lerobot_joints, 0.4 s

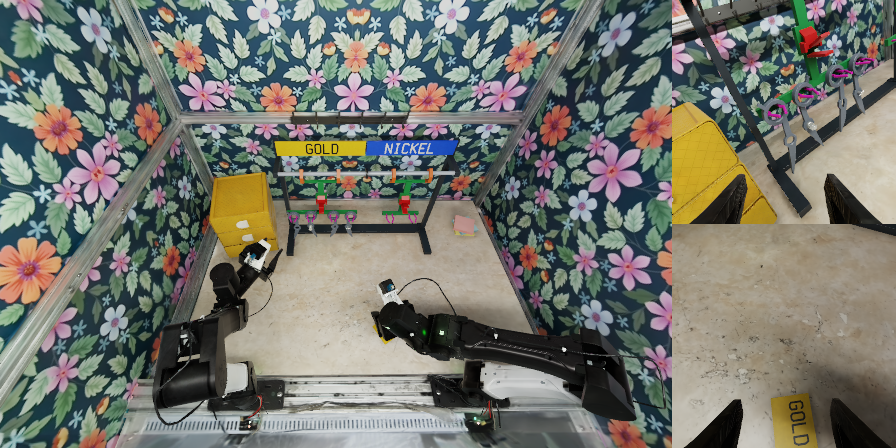R joints 67 64 37 -27 28 34, 188 -77 117, 63 28 -72, 40 -92 -1, 62. L joints 9 79 19 59 40 20, 361 255 194, 86 -51 -2, -48 -81 -34, 52. Camera -117 68 886, 63 -1 -77, -1 -100 0
{"right_j1.pos": 66.5, "right_j2.pos": 64.5, "right_j3.pos": 37.1, "right_j4.pos": -26.5, "right_j5.pos": 27.9, "right_j6.pos": 34.0, "right_grip.pos": 70, "left_j1.pos": 9.2, "left_j2.pos": 78.6, "left_j3.pos": 19.2, "left_j4.pos": 59.1, "left_j5.pos": 39.8, "left_j6.pos": 19.8, "left_grip.pos": 59}

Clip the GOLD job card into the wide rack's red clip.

{"right_j1.pos": 70.2, "right_j2.pos": 56.4, "right_j3.pos": 26.5, "right_j4.pos": -29.9, "right_j5.pos": 23.5, "right_j6.pos": 34.0, "right_grip.pos": 71, "left_j1.pos": 13.8, "left_j2.pos": 74.0, "left_j3.pos": 22.8, "left_j4.pos": 48.8, "left_j5.pos": 47.7, "left_j6.pos": 7.2, "left_grip.pos": 60}
